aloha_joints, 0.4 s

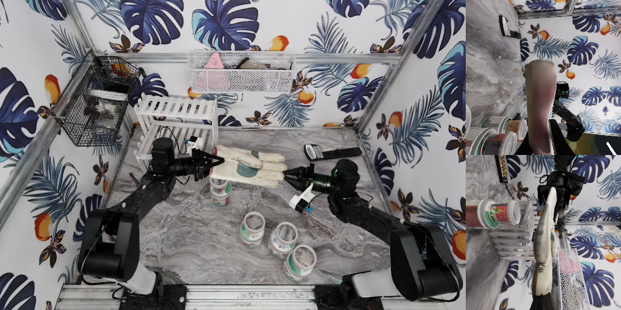R joints 9 82 37 40 -63 -94, 322 -102 238, 30 95 -4, 3 3 100, 0. L joints -8 89 53 21 69 -74, 358 101 255, 23 -97 -10, -2 -11 99, 10. Camera -118 61 892, 62 0 -78, 0 -100 0
[-0.137, 1.552, 0.925, 0.370, 1.205, -1.285, 0.11, 0.160, 1.431, 0.647, 0.704, -1.103, -1.632, 0.00]

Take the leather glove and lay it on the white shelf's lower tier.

[-0.137, 1.551, 0.925, 0.375, 1.204, -1.282, 0.00, 0.153, 1.432, 0.647, 0.701, -1.108, -1.633, 0.38]
